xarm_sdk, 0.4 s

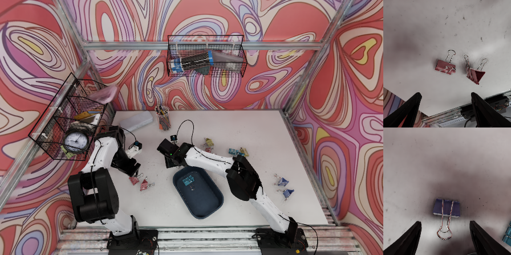R 352 134 48, 48 10 -87, 23 -97 1, 76. L 261 354 102, -3 -4 -100, -47 -88 5, 78. Camera -124 63 884, 64 0 -77, -1 -100 0
right.set_servo_cartesian([352.4, 133.7, 47.9, 179.0, -29.4, 13.8])
right.set_gripper_position(687)
left.set_servo_cartesian([261.5, 353.7, 102.1, 177.0, 0.4, -27.9])
left.set_gripper_position(710)

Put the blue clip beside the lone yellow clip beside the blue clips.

right.set_servo_cartesian([364.5, 134.5, 29.3, 179.5, -29.7, 13.6])
right.set_gripper_position(689)
left.set_servo_cartesian([261.4, 353.7, 102.0, 177.0, 0.4, -27.9])
